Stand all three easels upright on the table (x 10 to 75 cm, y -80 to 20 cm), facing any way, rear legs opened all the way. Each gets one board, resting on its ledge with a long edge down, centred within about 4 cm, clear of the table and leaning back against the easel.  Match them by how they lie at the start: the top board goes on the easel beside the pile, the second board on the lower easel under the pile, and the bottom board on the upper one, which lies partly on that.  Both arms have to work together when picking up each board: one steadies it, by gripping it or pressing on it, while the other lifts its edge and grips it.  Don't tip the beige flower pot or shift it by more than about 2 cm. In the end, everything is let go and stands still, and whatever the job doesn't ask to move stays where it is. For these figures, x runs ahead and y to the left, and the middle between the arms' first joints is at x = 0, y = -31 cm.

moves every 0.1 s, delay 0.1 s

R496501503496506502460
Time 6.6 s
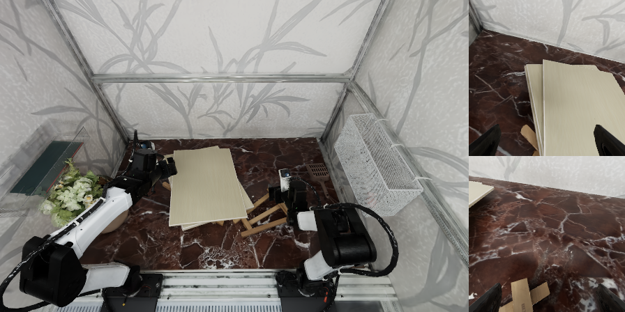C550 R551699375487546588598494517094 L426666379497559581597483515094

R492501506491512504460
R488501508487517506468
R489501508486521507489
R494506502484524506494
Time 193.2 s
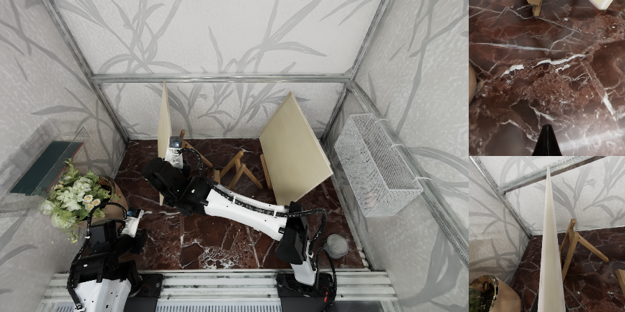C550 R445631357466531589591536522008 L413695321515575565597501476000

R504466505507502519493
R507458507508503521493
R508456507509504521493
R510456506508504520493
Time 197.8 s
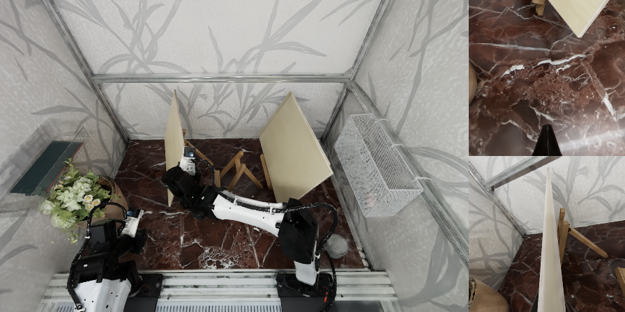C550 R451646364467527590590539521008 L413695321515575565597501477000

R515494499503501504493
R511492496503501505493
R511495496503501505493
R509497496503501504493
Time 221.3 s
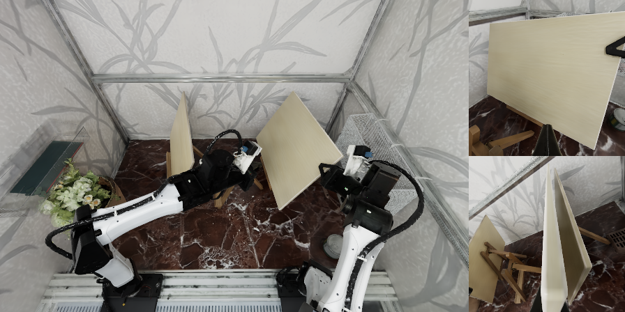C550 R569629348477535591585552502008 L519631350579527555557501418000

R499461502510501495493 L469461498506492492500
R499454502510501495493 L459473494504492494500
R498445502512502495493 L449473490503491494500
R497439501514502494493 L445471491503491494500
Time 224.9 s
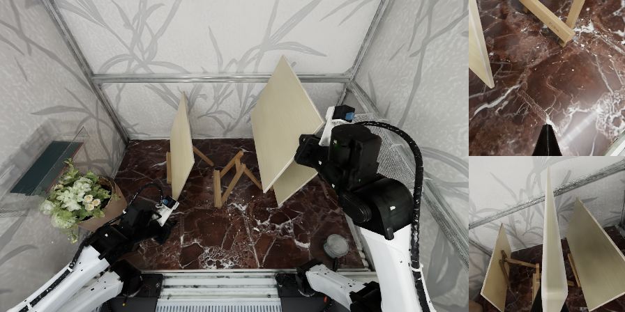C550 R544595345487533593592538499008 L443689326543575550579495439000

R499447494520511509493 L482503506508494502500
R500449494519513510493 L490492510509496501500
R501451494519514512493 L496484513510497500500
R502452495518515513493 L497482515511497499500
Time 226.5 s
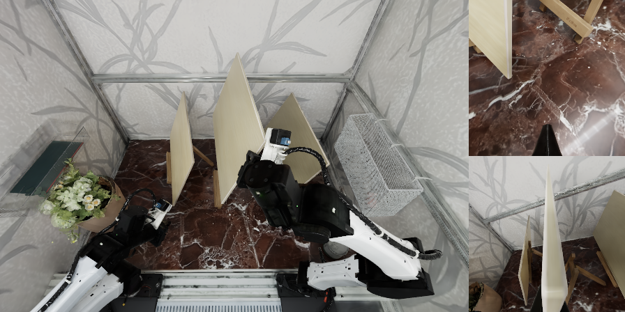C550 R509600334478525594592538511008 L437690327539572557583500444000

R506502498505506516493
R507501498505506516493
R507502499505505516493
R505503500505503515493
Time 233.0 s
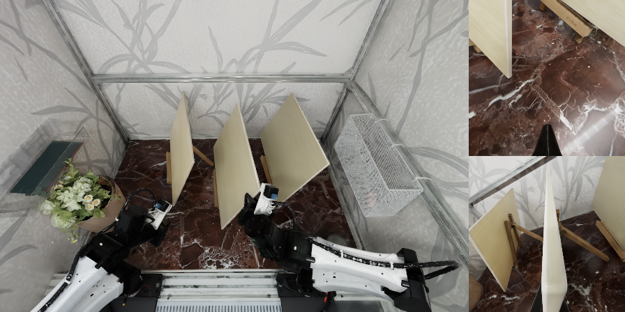C550 R510652334477523595589544511008 L437690327539572557583500444000

R502512499501502500493
R502513499501502499493
R501515499500502497493
R501514498500501497493
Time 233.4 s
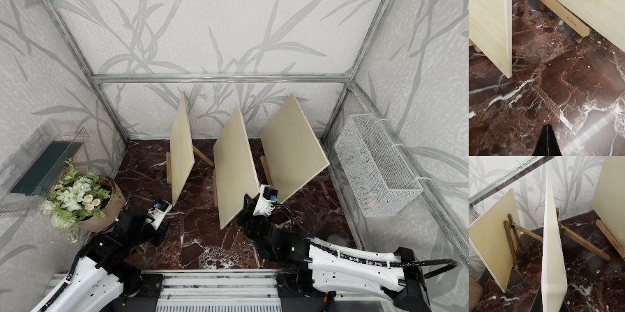C550 R510653334478522595589544510008 L437690327539572557583500444000

R501514498500501497493
R502513498500501497493
R502513498499501497493
R502512498499501497493
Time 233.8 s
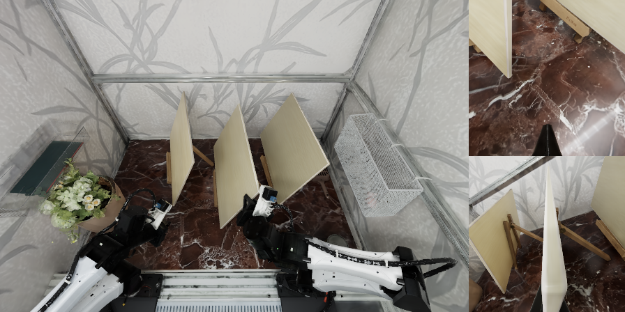C550 R510653334478522595589544510008 L437690327539572557583500444000

R502512498499500497493
R502512499499500497493
R502511499499500496493
R501510499499499496493
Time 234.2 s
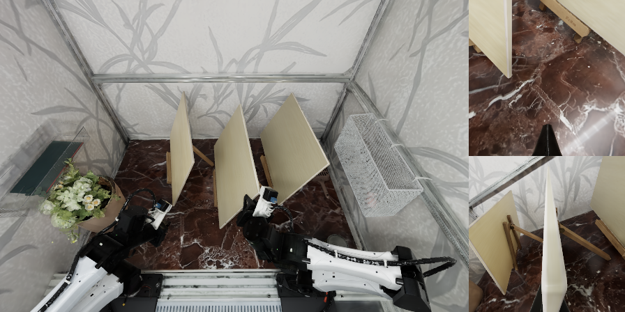C550 R510653334479521596588546509008 L437690327539572557583500444000

R501509499499499495493
R501509499499499495493
R500508499499499495493
R500508499499499495493
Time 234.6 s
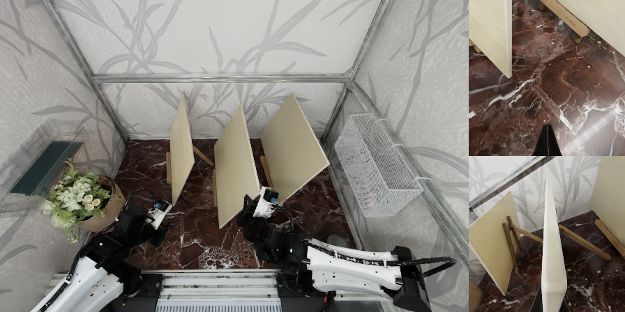C550 R510654334479520596588547509008 L437690327539572557583500444000

R500508499499499495493
R500508499499499495493
R500508499499499495493
R500507499499499495493
R500507499499499495493
R500506499499499495493
R500506499499499496493
R501504499499499497493
R501504499499499497493
R500504500499499497493
R500505500499499496493
R500505500499499497493
R501504499499499497493
R500504499499499497493
R500504500499499497493
R500503500
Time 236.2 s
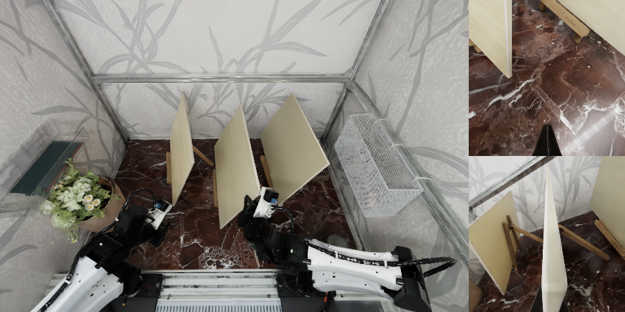C550 R510654334479521596588546509008 L437690327539572557583500444000

R500503500
R500503500
R500503500
R500502500
R500503500
R500503500
R500502500
R500502500
R500502500
R500502499
R500504499
R501505500
R501505500499500499539
R501505500499500499539
R499499500500500503527
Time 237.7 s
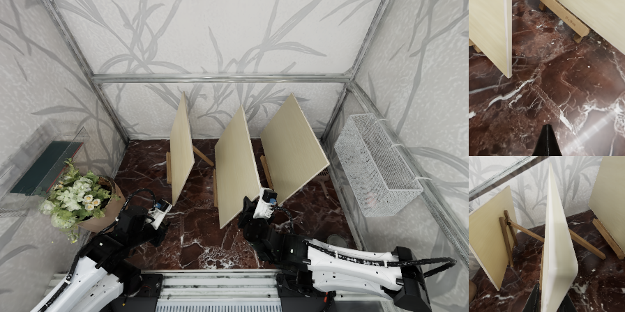C550 R511659333480526594593536510032 L437690327539572557583500444000

R497477503504503516500
R496474503505503518500
R496475503504503518500
R496475504504503518500
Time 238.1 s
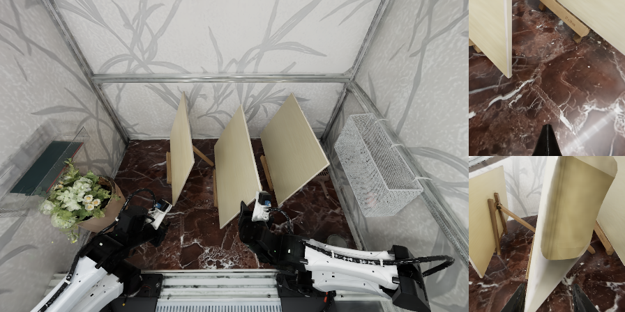C550 R511663333481530593595529511046 L437690327539572557583500444000

R496476504504503517500
R501478496504503514500
R506482488503502510500
R506483482503500507500
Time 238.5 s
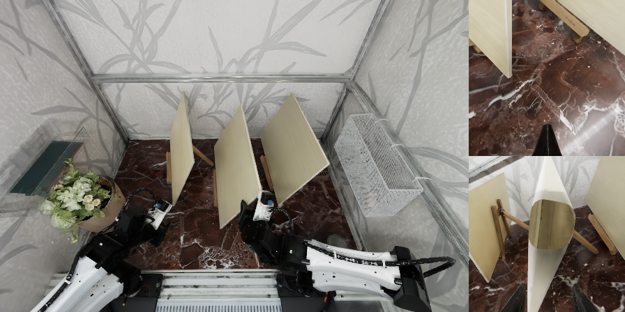C550 R512660332479527594593536510046 L437690327539572557583500444000

R504486479502497504500
R502487478501494502500
R501485478501491502500
R503482480501490505500
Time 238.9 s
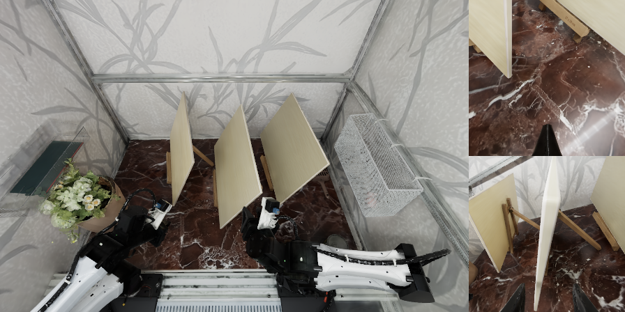C550 R512658325472527592591537517046 L437690327539572557583500444000

R504481482502490508500
R502499485500495504500
R500519486497500499500
R499529491497503495500
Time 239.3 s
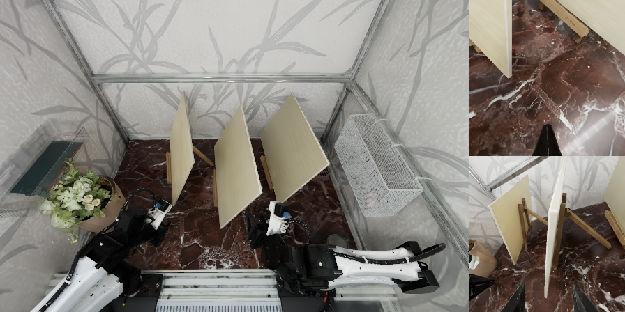C550 R514655318462524589587543526046 L437690327539572557583500444000

R504537496496506494500
R510539500495509495500
R509530501496508497500
R511531505495509496500
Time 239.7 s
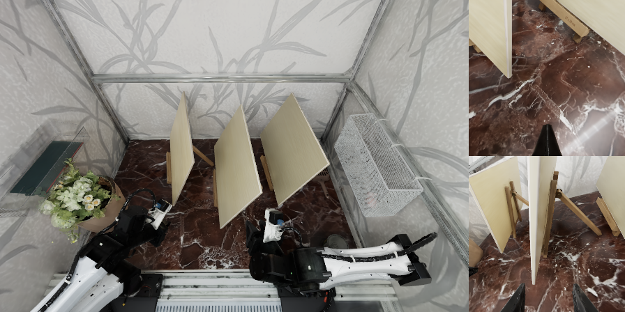C550 R515666317468533589591536520046 L437690327539572557583500444000

R514531510495511497500
R518529519493513496500
R519525525492513496500
R518513527492509499500
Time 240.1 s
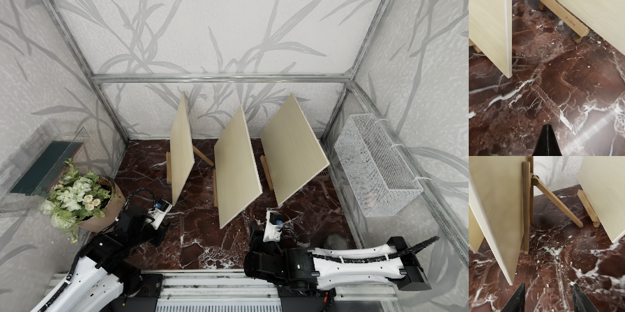C550 R521676321482540590595530506046 L437690327539572557583500444000

R514505527493505500500
R512496525496500502500
R511491524497497502500
R511488522499495502500
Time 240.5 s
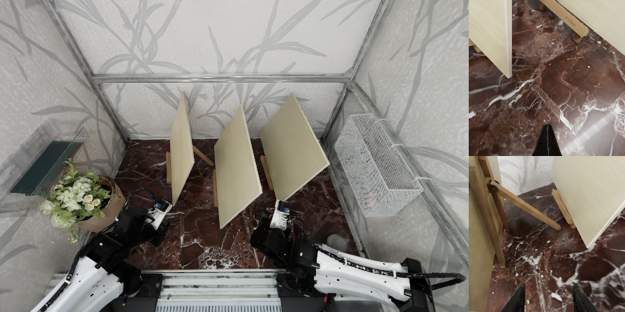C550 R530678330495547588595529490046 L437690327539572557583500444000

R511486521500493502500
R510485518502491502500
R510482516503490502500
R509481514505489502500
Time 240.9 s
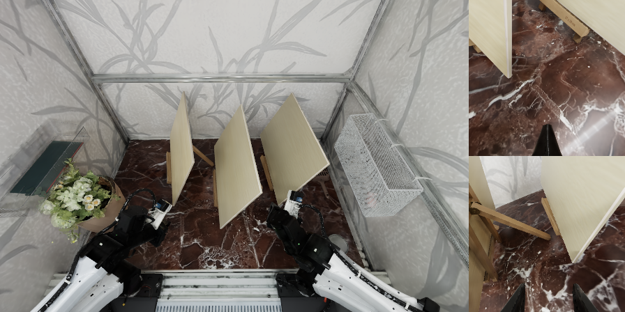C550 R540674336497548587594532485046 L437690327539572557583500444000

R509480513505489503500
R508477512507489503500
R507474512508488504500
R505471511510487504500
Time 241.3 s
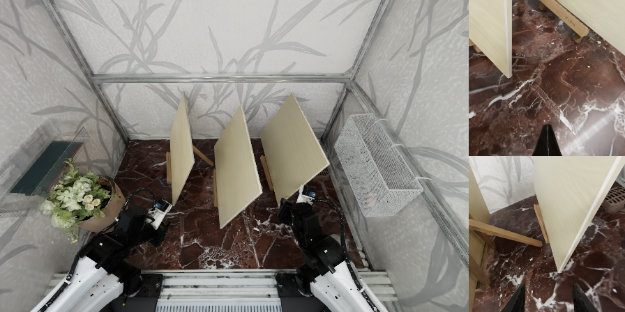C550 R550673339497549587593534485046 L437690327539572557583500444000

R504467511512487504500
R503463510513487503500
R503460510515487502500
R504459509515488502500
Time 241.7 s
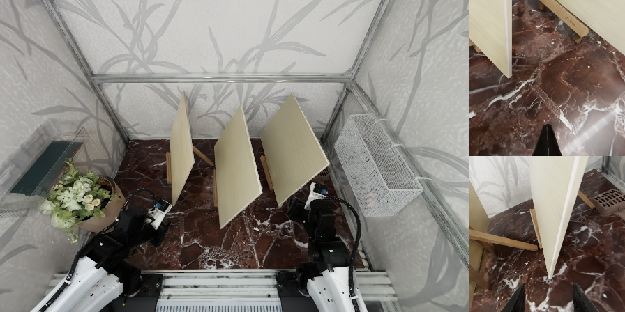C550 R557671340494548588592538486046 L437690327539572557583500444000

R505461509515488501500
R506462509515488500500
R507463509515488500500
R500468508513488499500
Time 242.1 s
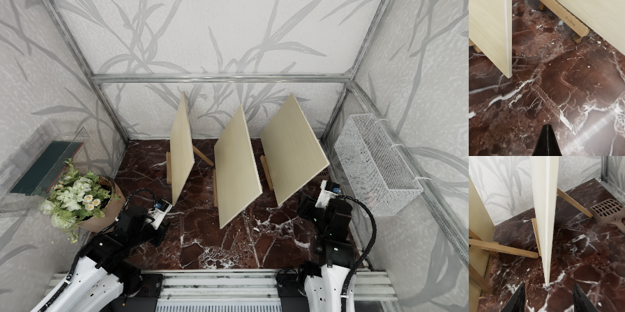C550 R564666341491543590590542488046 L437690327539572557583500444000

R499467507514488498500
R499468507514488497500
R505468507513491496500
R502471507512492496500
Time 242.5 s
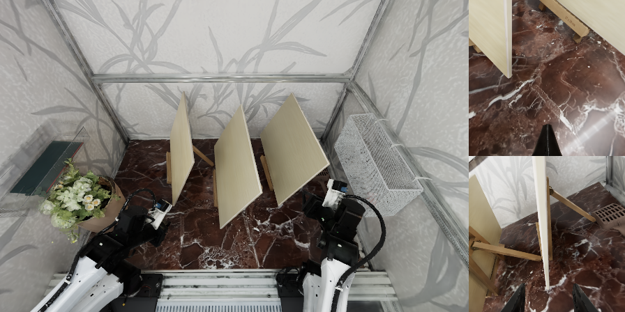C550 R567663341487539591589546493046 L437690327539572557583500444000

R500472506512492495500
R500473505512492495500
R504474505511494495500
R505474506511494495500
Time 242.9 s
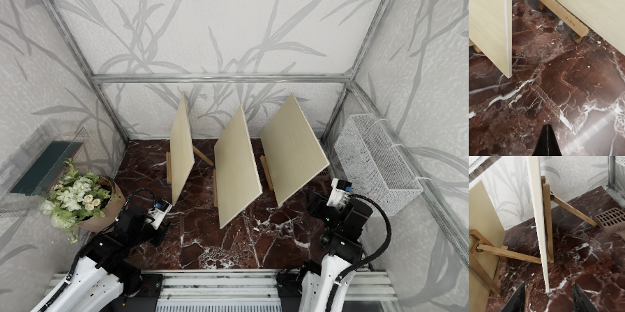C550 R569661341484536592588547496046 L437690327539572557583500444000

R504474506511494495500
R503475506511494494500
R501476505510494494500
R499477505509494494500
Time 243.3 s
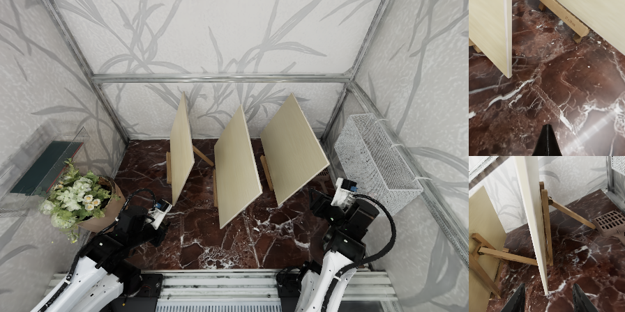C550 R571660341483534593587549498046 L437690327539572557583500444000

R498478505509495494500
R498480505508495494500
R499481505508496494500
R499482505508496494500
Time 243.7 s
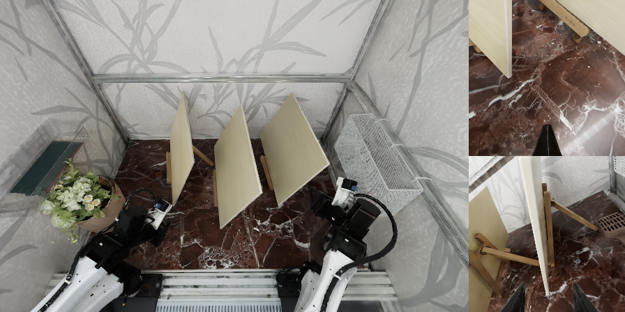C550 R571659341482533593588548500046 L437690327539572557583500444000

R499483504507497494500
R500488503505498496500
R501493502503499497500
R501498501
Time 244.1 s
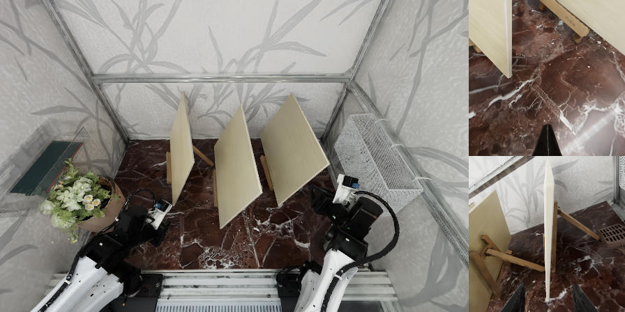C550 R571654342481528594590544505046 L437690327539572557583500444000

hold
hold
hold
hold
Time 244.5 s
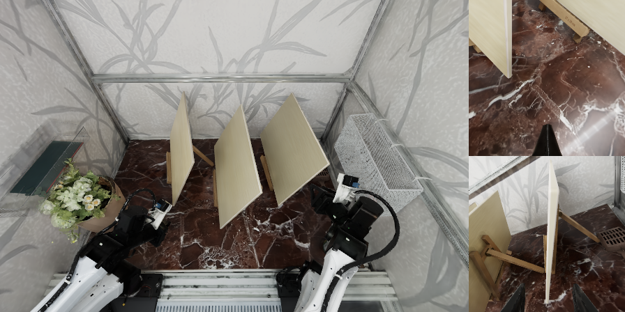C550 R571654343480527594590543506046 L437690327539572557583500444000

hold
hold
hold
hold
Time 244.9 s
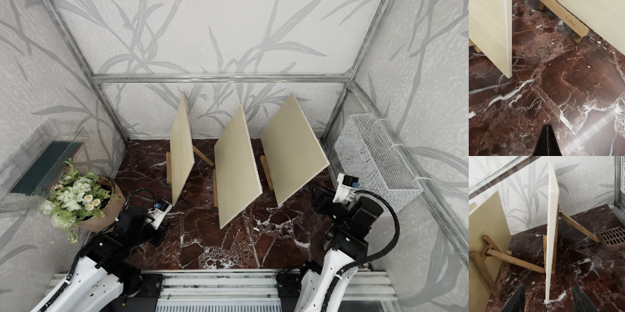C550 R571654343480527594590543506046 L437690327539572557583500444000

hold
hold
hold
hold
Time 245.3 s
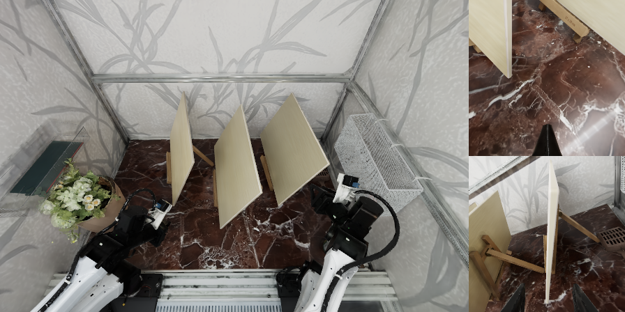C550 R571654343480527594590543506046 L437690327539572557583500444000

hold
hold
hold
hold
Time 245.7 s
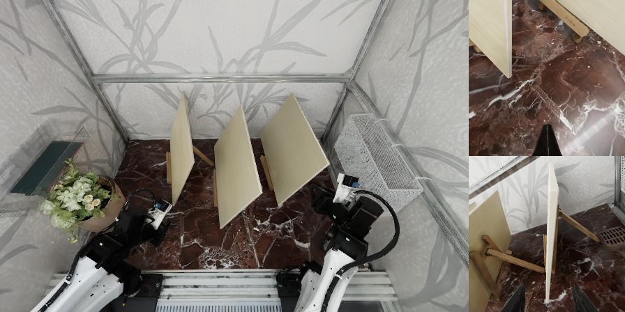C550 R571654343480528594590543506046 L437690327539572557583500444000

done
